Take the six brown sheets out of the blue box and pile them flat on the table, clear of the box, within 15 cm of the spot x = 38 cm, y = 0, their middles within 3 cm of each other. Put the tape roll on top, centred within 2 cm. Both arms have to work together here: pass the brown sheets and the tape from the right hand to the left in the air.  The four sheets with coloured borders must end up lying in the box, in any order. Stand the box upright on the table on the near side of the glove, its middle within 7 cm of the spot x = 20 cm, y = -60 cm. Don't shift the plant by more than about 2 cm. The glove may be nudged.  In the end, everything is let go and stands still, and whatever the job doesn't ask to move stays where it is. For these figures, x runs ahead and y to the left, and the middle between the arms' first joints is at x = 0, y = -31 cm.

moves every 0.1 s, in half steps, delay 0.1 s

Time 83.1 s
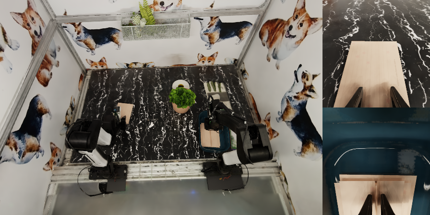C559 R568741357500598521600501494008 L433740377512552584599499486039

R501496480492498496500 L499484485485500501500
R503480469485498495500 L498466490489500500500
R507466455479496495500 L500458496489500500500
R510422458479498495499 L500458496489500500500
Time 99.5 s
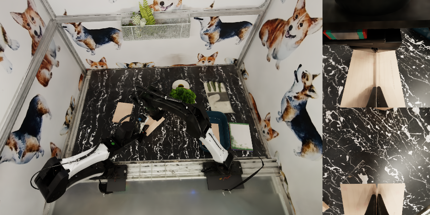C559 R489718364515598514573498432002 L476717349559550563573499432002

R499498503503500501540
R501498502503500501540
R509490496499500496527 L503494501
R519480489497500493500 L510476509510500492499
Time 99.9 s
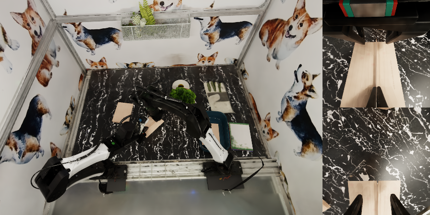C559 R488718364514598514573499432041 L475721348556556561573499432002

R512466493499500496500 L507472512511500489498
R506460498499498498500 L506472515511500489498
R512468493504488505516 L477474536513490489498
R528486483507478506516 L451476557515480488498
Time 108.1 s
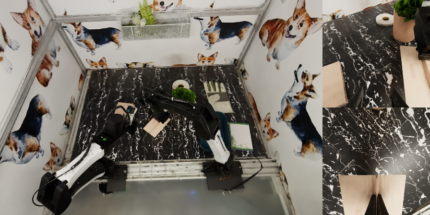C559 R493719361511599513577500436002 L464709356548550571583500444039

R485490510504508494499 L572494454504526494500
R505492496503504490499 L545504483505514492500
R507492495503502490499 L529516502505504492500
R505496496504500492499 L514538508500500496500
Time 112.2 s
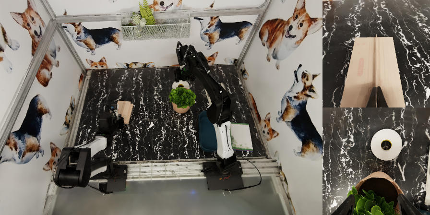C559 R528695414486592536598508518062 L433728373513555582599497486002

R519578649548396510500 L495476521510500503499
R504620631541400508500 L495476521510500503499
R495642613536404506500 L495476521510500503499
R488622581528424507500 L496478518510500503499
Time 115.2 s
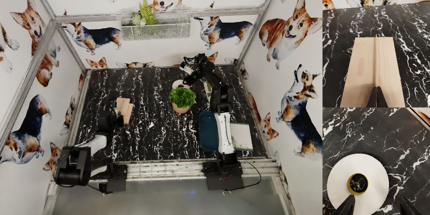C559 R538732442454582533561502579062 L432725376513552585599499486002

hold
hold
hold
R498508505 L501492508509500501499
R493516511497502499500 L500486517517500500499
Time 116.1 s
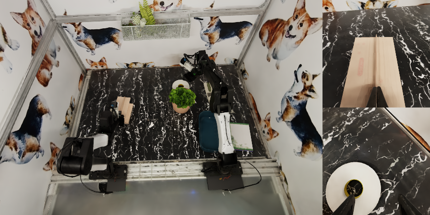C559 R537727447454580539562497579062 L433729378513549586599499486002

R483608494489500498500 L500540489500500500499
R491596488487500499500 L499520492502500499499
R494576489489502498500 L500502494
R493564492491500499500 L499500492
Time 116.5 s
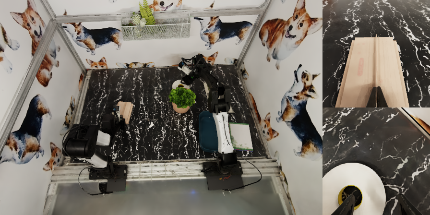C559 R535735447454581537561498579062 L432737377513552584599499486002

R493562492489500500500 L500504489
R493556492491500499500 L500506487
R493552492491500499500 L500508487
R493552492491500499500 L500508487
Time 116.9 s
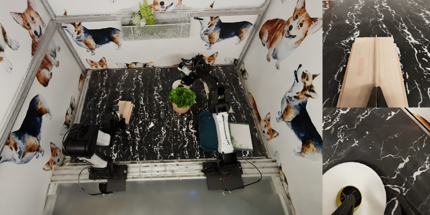C559 R535736447454581537561499579062 L432737377513551585599499486002

R493552492491500499500 L500506489498500501539
R495542491491500499500 L500502496500500500539
R496522495496500500460 L499500498500500500526
R499502498500500500460
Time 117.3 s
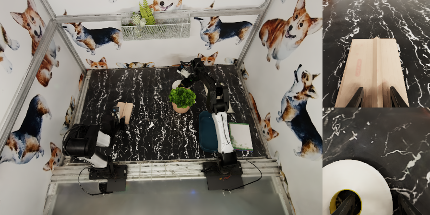C559 R534743446455582534561501579054 L432738376513552585599499486039

R502494499500500500460 L498510484488500502500
R501496497499500498460 L498520467475500503500
R501496497500500500460 L499488462475500503500
R501496497 L497454465479500501500
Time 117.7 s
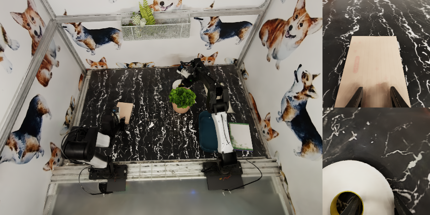C559 R534743446454582534562502579046 L432737374512555583599499486039

R501496497 L498418484492500501500
R501496497 L499404498502500499500
R501496497 L502440499498500501500
R501496497 L501474497496500500500
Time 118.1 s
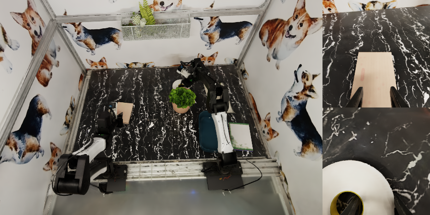C559 R534743446454582534562502579046 L432721374512549586599499486039

R501496497 L500498496492500501500
R501496497
R501496497 L501492502
R501496497 L501488504
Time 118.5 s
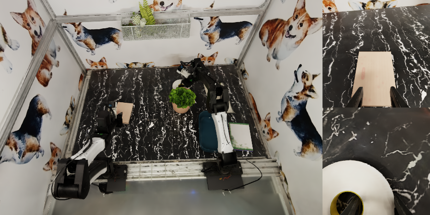C559 R534743446454582534562502579046 L432721373512552585599499486039

R501496497 L501486504
R501496497 L501486504
R501496497 L501488504
R501496497 L501494502
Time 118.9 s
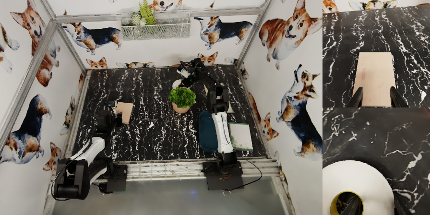C559 R534743446454582534562502579046 L432719374512552585599499487039

R501496497
R501496497
R501496497
R501496497
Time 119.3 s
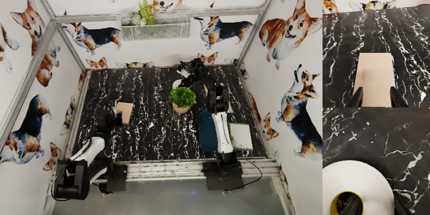C559 R534743446454582534562502579046 L432719374512552585599499487039

R503490486493500498490
R505482474486500497490
R506442476488500496490 L502502499499500498500
R504404483493500498490 L503504497497500497500
R491362499507500506490 L518504487487504483522
R482344503515500511490 L534502477480504469522
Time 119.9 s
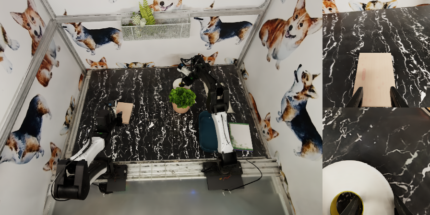C559 R534735445456584532562503578046 L432719373512552584599499487044

R466338483507506525490 L553474476475506450513
R447320467500510540490 L567452475472508438500
R432300444483518558490 L576432476473508427500
R423276431474524572490 L580426474471508423500
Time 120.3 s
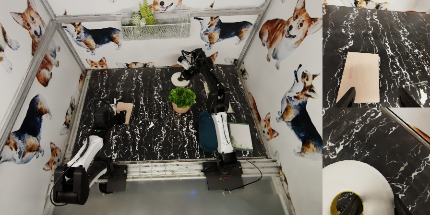C559 R530721444450580534565509575046 L438712372525554581596478485061

R416272423471528581490 L583424475472510421500
R414284413468530587490 L582416480475510422500
R415304397474532589490 L581412482475510422500
R415312397486532593490 L579406483477512421500
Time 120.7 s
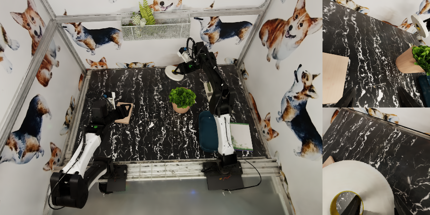C559 R519698432431566530569545558046 L449697371546546576581444485061

R420330383486534595490 L575404485477512421500
R424334381490534598490 L575400485477512421500
R432348382488538599490 L573394490481510422500
R442356385488542600490 L570388493483508421500
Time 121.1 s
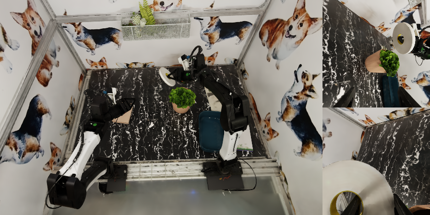C559 R508688409418544536555577531045 L460683369564533569555417489061

R450374384487546601490 L566390494483506421500
R460386381487548601490 L564390493483508421500
R465412389486542588490 L558402495485508431500
R474430401488536577490 L550416496486508441500
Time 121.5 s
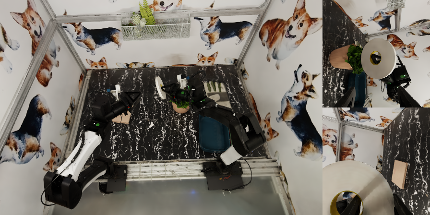C559 R497686384414521546527596507045 L470669367575514564521402496061

R488442440495526555490 L535446497487506460500
R497454465499518537490 L523470500491504476500
R507442495507514525490 L511484502495502487500
R510436505512510521490 L507490506497500493500
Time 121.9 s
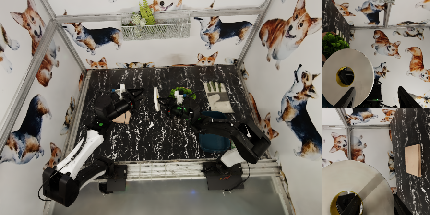C559 R491689370415511552509599493045 L476662366580503560503400502061

R508434505515508518490 L502492506
R508438504515506516490 L500492506
R509442501515504511490 L500492506
R509444501515504511490 L500492506
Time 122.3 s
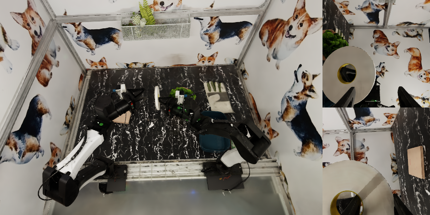C559 R492688371416509554506600493045 L477662366580503560501400504061

R506450500514502510490 L500492506
R503466503511502507490 L500494504
R501484504 L499496503
R499494503
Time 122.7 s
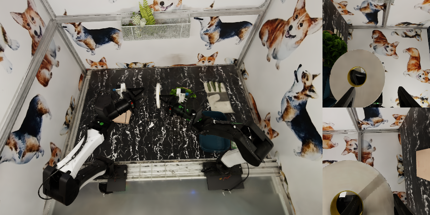C559 R493682371417502555501600498045 L477661366580502560500400503061

R499496503
hold
hold
hold
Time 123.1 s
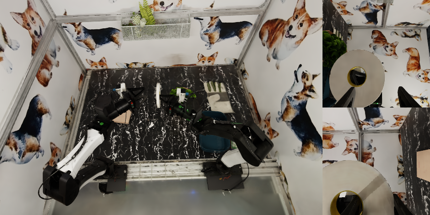C559 R493682371417501556501600499045 L477661366580502560500400502061

hold
hold
hold
hold
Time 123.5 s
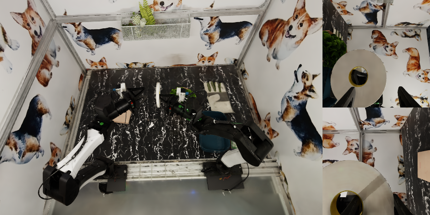C559 R493681371417501556501600500045 L477661366580501560500400502061

R500504500
hold
hold
R500504500
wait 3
L510494509504496499500
L518486521507492497500
L541486530507492495500
L557486532507494495500
L559488525505496496500
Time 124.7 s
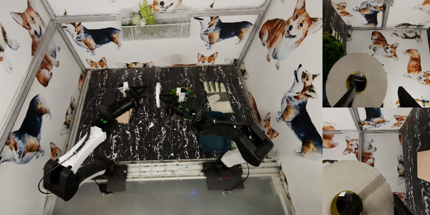C559 R493681371417501556501600500045 L481661369579501561500400502061

L551490515
L538492505502498499500
L532496499500502500500
L519498499
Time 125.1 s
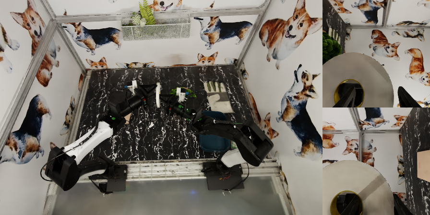C559 R493681371417501556501600500045 L490661371580501560500400502061

L510502498
L506502498
L505502496
L505502496
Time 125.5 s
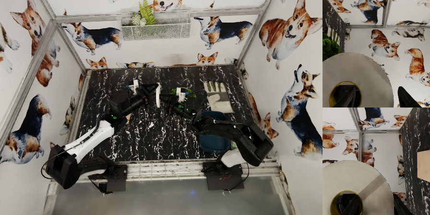C559 R493681371417501556501600500045 L492661371579502561500400502061

L505502496
L505502496
L505502496
L503502497500502500460
L503502497500502500460
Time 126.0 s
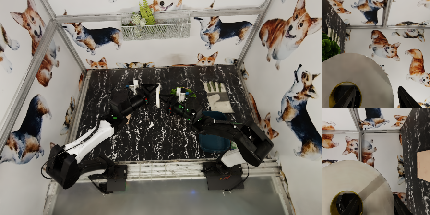C559 R493681371417501556501600500045 L491662372579502562501400502054

R500504500 L504498494502502499460
L504498494500504500460
L504498494500504500460
L504498494
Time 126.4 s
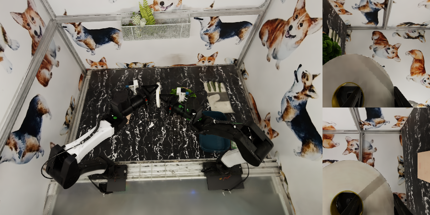C559 R493681371417501556501600500045 L491662372578502562501400503046

L504498494
L504498494
L504498494
L504498494
R500504500498500501514 L504498494
R500504500498500501508 L504498494
R500502500498500501507 L504498494
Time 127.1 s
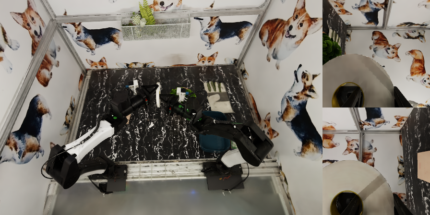C559 R493681371417501556501600500050 L492662371579502561501400503045

L497498503502498499460
R511508494499494496500 L497496503501498497460
R521514488496490495500 L497496503501498497460
R549524482492490490506 L496508500500500504490
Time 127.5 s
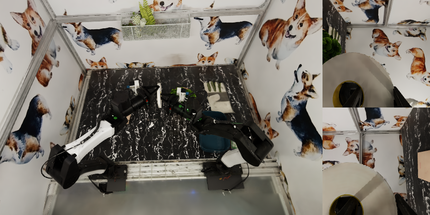C559 R493681371417501556500600499053 L493662371580503560501400503044

R573534479491492486506 L494520500499502509490
R594560454481490467500 L470560505498504535490
R596580426475484450500 L447600507499508560490
R615586391472474438500 L407632520501506587490
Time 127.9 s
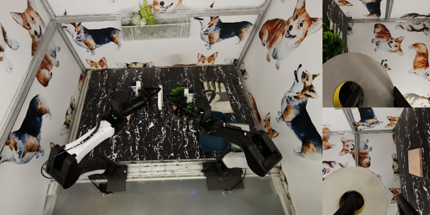C559 R505683368416510554507600494058 L493665369583508555507400503044

R638594372470468430500 L381644525506506602490
R657598383472470425500 L367644528510508612490
R661588393476468426500 L364652530509510616490
R657576407482466428500 L361658535507510621490
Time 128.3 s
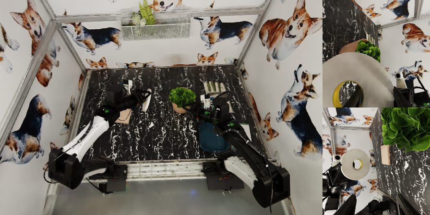C559 R528689357421538548537592488058 L477680375573539556548412498044

R653566413485462431500 L357654541510508622490
R661574427485460425500 L353646542510508624490
R676578445486460416500 L350638543510506624490
R690582454486462411500 L358630549512502613490
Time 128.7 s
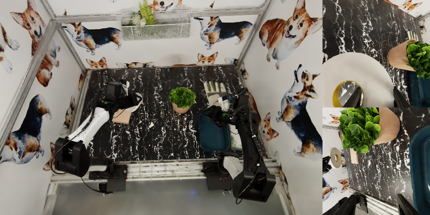C559 R555696353438566542567573483058 L461700382547568556585449490044

R695582457483464410500 L368622554517500603490
R690578461482464411500 L398622536511498575490
R691570475484468412500 L423624518503498552490
R684566483484474418500 L442602498496496534490
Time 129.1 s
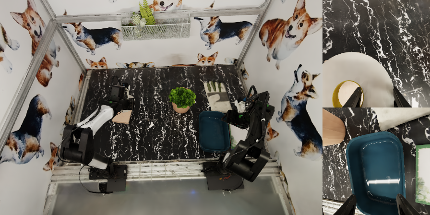C559 R585709350468590531591538484058 L449718388520579559598487484044

R677564487484478423500 L450580487490494525490
R627552485484484446500 L456548486493492520490
R580550479482490468500 L460532489496492517490
R537536478486492486500 L462528489495492515490
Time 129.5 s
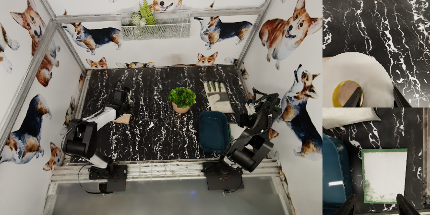C559 R609717349498597524599505489058 L447727388515581557598494483044

R516524481489494493500 L463530486492492514490
R504514483493496498500 L462530484492492514490
R499512485494498500500 L462530484492492514490
R496514484493498503500 L467526485492494512490
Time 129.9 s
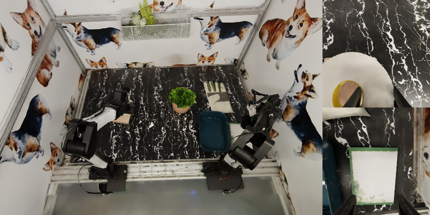C559 R613719348502598521600499491058 L446728388513581558599495484044

R496514484493498503500 L479518491495496508490
R495512487495500504500 L489508493496498506490
R494510489 L495506493
R495504493 L500504494
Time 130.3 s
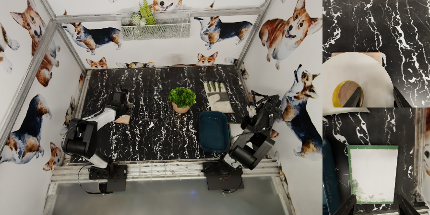C559 R613720347502598520600500492058 L443730387508582557599499486044

R497502497 L502504495
L503502497
hold
hold
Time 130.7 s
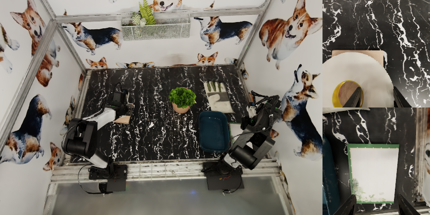C559 R613721347502598519600500492058 L442731387508583555599500486044

hold
hold
R507510508505500496500 L503498507504500499490
R516522515510500492500 L503498514507500497490
R514556510509502490500 L502508516507500497490
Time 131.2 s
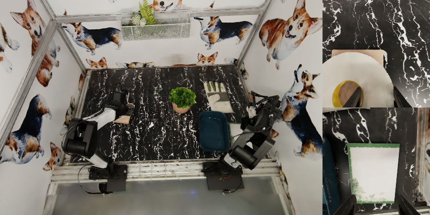C559 R612722346502598519600500491058 L442731386508583555599500486044

R514582510511504489500 L500516517507500497490
R508590504508502493500 L498520507504500499490
R510584505506502493500 L496520500499500498490
R509556507505502496500 L496508501
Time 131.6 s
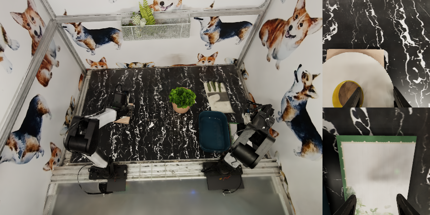C559 R610736343501598518600501491058 L442735387507583555599500486044

R506536504501502497500 L498500507
R499524496498502501500 L500496506
R490524485493502505500 L501496508
R487524482493502505500 L501496508
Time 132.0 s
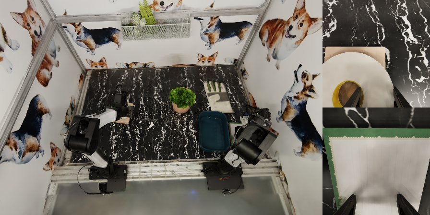C559 R610742343500598517600501491058 L442736386507584554599500487044

R487524482493502505500 L501496508
R487522482491502505495 L500496506
R487522482491502505495 L500498504
R487522482491502505489 L501500502502502499514
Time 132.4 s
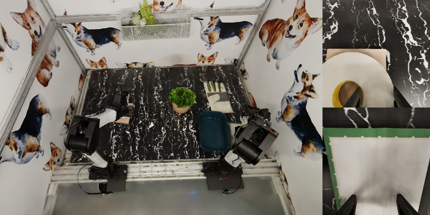C559 R610742343500598518600501491056 L442735387507583555599500487044

R489522483491502505492 L502500499500502500513
R489522481491502505480 L501502497500500500512
R489522481491502505484 L499500498
R486522480491502505461 L497498486493500503500
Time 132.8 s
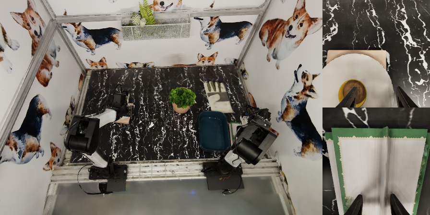C559 R611742344501598519600501491036 L442735387508583556599500486055

R486522480489502506469 L495494476486500503500
R489510483493502503488 L494468468484502504500
R491496488494502502500 L495434470488504502500
R481480477489502506500 L487396471
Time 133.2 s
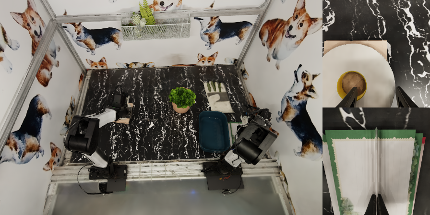C559 R611742344501598520600500491002 L441736384507586550599500486055

R473466467485502512500 L478380463503504497500
R467420468483504511499 L468394467506500498500
R467380476488508507499 L469414475508498499500
R448364498496514495499 L482448485
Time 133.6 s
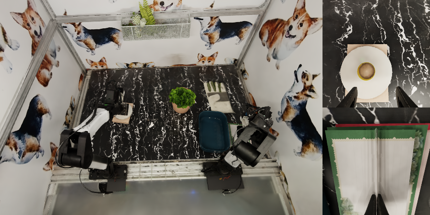C559 R608736341497599514599505490002 L437719381508584554599499486055

R417374507498522490499 L495470491
R364420514502520493499 L500480494
R341454521504524494499 L501480497
R346480523507518497499 L502478499
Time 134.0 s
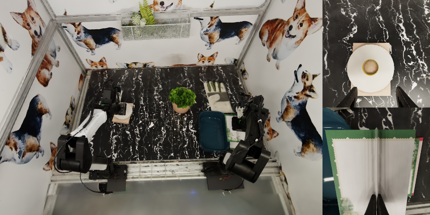C559 R593718346502598518600499491002 L436717380508584554599500486055

R364494525508516499499 L501478502
R415520530513516501499 L501478502
R449540540518516502499 L501482502
R480576537518514502499 L501490502
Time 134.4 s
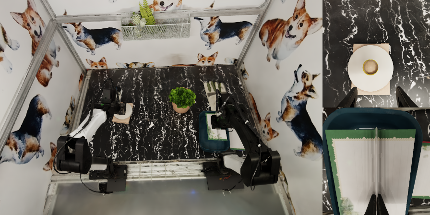C559 R570719348500598518600501496002 L436715380508583555599500486055

R492598537517510500499
R496598525513506500499
R500584517510504498499
R498548518510504498499
